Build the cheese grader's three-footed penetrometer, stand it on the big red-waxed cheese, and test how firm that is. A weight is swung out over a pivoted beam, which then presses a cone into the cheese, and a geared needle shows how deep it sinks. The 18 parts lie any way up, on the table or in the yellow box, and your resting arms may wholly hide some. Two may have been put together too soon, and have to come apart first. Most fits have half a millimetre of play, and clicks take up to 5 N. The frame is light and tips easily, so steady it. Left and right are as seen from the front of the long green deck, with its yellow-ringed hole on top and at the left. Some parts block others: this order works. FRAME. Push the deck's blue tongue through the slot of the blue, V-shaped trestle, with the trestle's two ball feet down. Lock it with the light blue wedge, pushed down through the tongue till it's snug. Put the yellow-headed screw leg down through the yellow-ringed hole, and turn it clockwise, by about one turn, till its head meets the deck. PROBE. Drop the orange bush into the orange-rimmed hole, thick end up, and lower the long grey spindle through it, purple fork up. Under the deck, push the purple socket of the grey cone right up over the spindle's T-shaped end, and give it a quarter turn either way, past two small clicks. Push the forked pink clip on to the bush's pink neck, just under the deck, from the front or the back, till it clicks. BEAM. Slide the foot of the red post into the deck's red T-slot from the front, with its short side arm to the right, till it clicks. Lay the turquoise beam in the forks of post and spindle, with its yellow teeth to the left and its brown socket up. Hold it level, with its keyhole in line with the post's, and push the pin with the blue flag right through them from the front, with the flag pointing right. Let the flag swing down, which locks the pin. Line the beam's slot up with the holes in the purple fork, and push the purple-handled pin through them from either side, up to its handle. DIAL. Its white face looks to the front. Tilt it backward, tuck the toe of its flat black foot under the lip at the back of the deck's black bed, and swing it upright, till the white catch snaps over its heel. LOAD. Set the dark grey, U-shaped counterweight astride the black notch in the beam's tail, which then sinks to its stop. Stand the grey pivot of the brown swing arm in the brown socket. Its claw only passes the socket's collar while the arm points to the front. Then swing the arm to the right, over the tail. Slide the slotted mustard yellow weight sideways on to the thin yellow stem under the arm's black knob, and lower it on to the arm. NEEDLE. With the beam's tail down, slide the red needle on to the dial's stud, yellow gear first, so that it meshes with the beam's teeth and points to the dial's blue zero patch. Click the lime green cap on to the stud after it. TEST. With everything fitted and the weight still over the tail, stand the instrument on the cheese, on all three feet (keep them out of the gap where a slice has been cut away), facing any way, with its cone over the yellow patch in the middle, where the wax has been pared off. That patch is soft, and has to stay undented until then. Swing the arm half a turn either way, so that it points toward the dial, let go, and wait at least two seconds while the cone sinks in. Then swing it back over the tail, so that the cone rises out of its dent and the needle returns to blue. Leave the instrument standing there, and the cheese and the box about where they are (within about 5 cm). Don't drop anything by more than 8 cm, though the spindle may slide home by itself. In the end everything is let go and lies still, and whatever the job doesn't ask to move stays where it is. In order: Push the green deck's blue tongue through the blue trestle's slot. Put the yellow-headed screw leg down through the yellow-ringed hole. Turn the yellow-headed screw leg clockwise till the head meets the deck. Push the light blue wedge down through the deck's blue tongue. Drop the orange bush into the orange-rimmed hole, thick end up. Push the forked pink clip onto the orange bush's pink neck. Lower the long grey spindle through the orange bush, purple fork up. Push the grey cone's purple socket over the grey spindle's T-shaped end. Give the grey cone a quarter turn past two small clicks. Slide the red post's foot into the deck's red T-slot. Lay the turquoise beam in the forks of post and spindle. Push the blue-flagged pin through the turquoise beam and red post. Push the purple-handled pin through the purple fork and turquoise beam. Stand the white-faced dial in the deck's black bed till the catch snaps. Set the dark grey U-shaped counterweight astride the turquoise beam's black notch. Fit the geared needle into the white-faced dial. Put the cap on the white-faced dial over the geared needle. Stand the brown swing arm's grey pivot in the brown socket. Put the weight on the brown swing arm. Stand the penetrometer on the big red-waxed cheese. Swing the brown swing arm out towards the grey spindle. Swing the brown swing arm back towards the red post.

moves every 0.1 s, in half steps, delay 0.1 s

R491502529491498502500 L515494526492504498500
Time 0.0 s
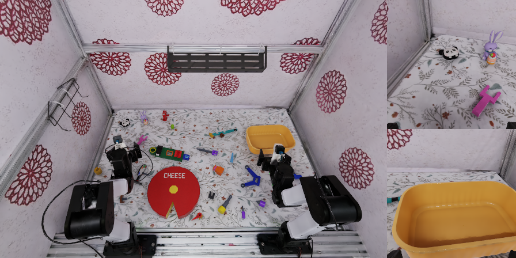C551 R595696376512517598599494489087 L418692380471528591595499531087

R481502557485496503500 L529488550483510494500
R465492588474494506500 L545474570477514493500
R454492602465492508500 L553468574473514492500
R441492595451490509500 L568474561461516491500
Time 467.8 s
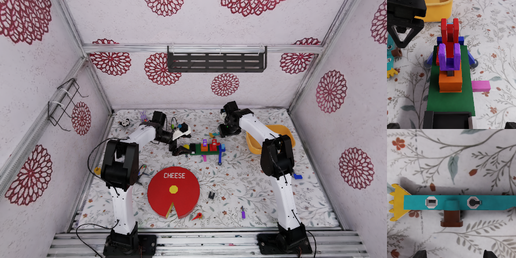C551 R545711412486593534596504528046 L498693382588547503503501400085

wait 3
R497512505
R491526510
R491526510
R491528512
R492520515
R494510515505502503500
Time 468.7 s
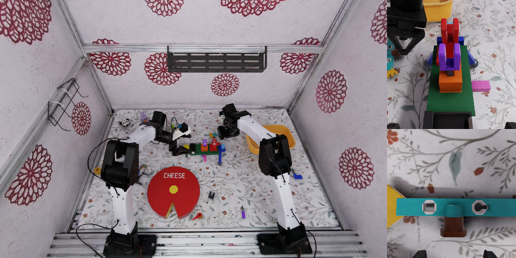C551 R544716413487594532596504529046 L498693382588547503503501400085

R494508517505502503500
R494508515
R495514513
R496514509
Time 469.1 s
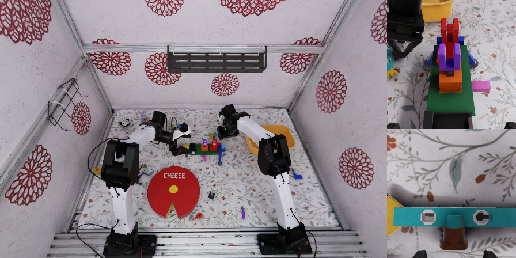C551 R544718414486593533596504529046 L498693382588547503503501400085

R495512511
R495510511
R495506511
R495500511
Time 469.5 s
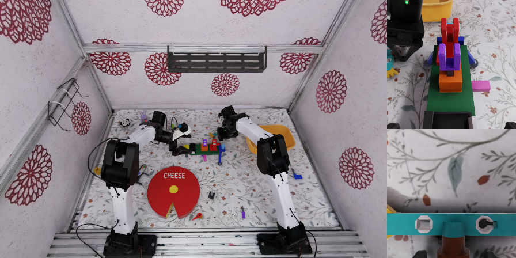C551 R544721415486594533596504528046 L498693382588547503503501400085

R496496509
R496494509
R496494509
R496494507
R498494508
R498494508
R499494506
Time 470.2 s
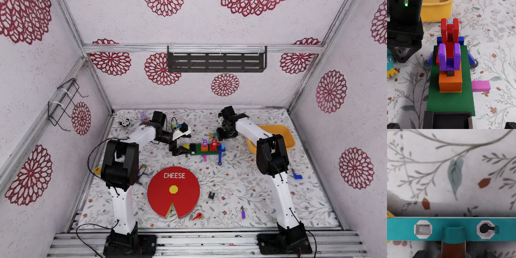C551 R543722415486593533596504528046 L498693382588547503503501400085

R499494504
hold
R500498500500500500466
R500498500500500500466
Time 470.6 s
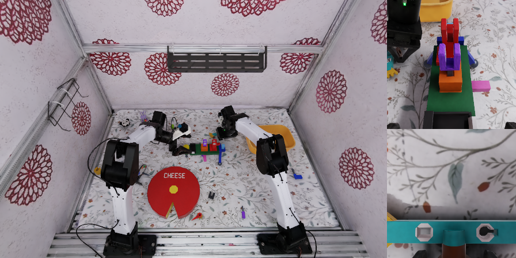C551 R543721416486593534596504528038 L498693382588547503503501400085

R502498500500500498482
R500498500500500498490
R500498500500498500490
R500500498500498500490
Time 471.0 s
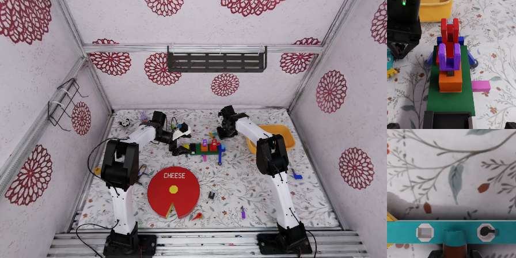C551 R543721416486593534596504528024 L498693382588547503503501400085

hold
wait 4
R502478499 L502502499500500500460
R503454497 L502502499500500500460
R498424489 L502502499500500500463
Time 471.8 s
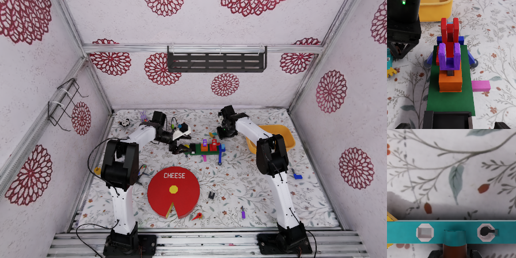C551 R543720416486593534596504528024 L498693382588547503503501400056

R493396484501500502490 L502502499500502500484
R483368459501500504490 L502502499500502500491
R474342434500500508490
R460320415503500513490 L494462482504502501500
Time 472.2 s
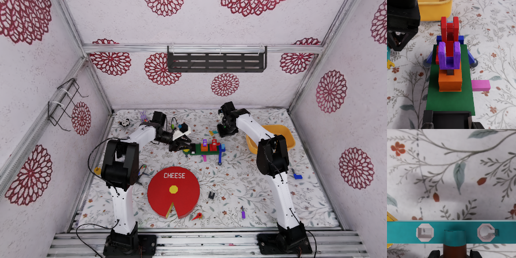C551 R542712413486594532596504529024 L498694382588547503503500400030

R453312403504502517490 L485426466509502504500
R449326392499504520490 L478380446522504509500
R452350380494504519490 L471338430538506515500
R454374372487504520490 L470322415557510521500
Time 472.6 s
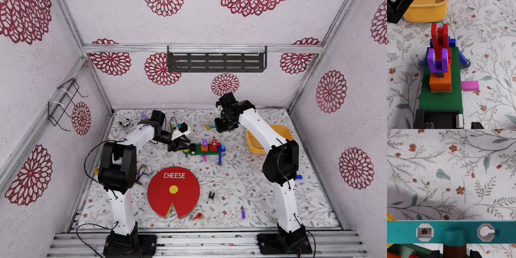C551 R534686400479591535595510531024 L496686378587550503502503400030

R453380368487506520490 L470330409565512529500
R450380363489506520490 L474350408578510537500
R449378359489506522490 L480364409587510541500
R449396359489506522490 L487386415595506541500
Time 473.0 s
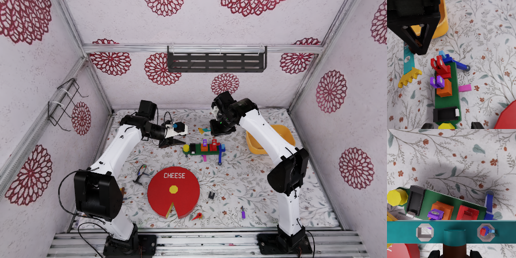C551 R524672382472591529593519531024 L492659365581557518495536407030

R452418362489506522490 L487406423600502540500
R468468390488508518490 L490442444600494538500
R480510417489508512490 L497456467607488533500
R493516461494508509490 L508498500601484525500
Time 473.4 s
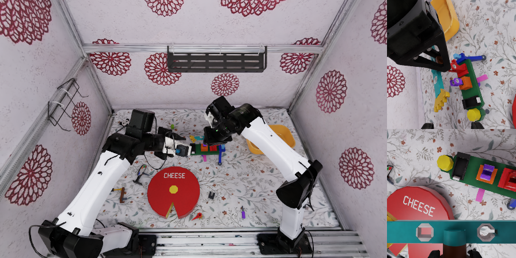C551 R516663361465590524591527531024 L493647349572557540480572434030

R494502492500508510490 L518526529597478516500
R494478507506506512490 L518534555574478507500
R495474503506506512490 L518524566558480499500
R500476500504504509490 L509474560545484490500
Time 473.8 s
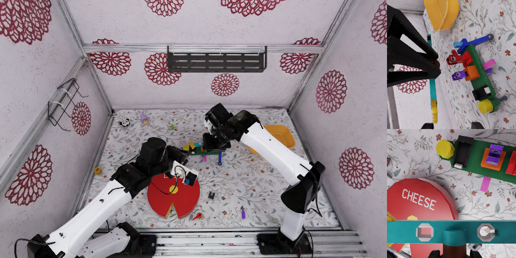C551 R515667359465591522592529528024 L496662346564551558468586460030

R502476499503504507490 L505448542536488486500
R503478497503502505490 L502440525530492486500
R501482496 L500448516523494489500
R500488498 L498460510516496491500
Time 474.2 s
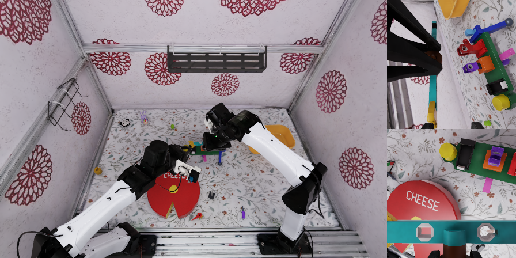C551 R515665358463590523591531527024 L497662352561543566472591468030

R502494500 L499466506514496493500
L499472504512498494500
L498478501507498496500
L500488500
